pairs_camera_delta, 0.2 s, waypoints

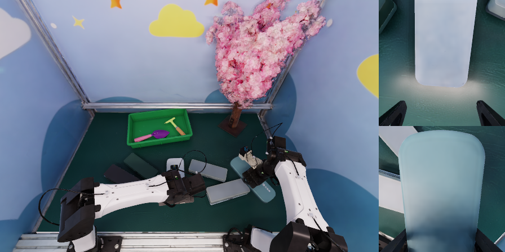R 269 218 707, -15 48 87, 84 -40 37, 75. L -58 301 706, -8 43 90, 99 -7 12, 91. Camera 808, 1 -65 -76

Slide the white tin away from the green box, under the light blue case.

R: position x=+0 y=+0 z=+0 rotation rx=+0.2 ry=-0.3 rz=+0.0 grip=-18 | L: position x=-1 y=-4 z=-9 rotation rx=+0.3 ry=+0.1 rz=-2.0 grip=+1
